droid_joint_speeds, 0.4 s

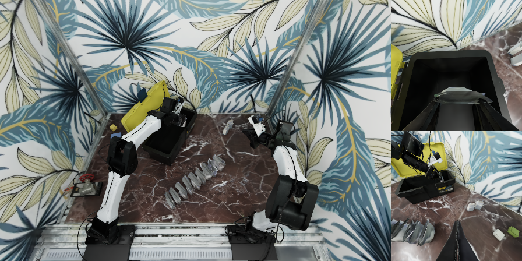R joints -20 85 61 -16 -54 -35, 401 -301 235, 69 62 -38, 67 -74 0, 0. L joints -25 138 125 -31 1 1, 581 28 137, 63 -32 -70, -45 -89 0, 58. Camera -118 -58 894, 62 -1 -78, -1 -100 0

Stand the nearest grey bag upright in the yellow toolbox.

[0.00, 0.00, 0.00, 0.00, 0.00, 0.00, 1.00, 0.00, 0.09, 0.01, 0.04, -0.01, 0.00, 0.57]
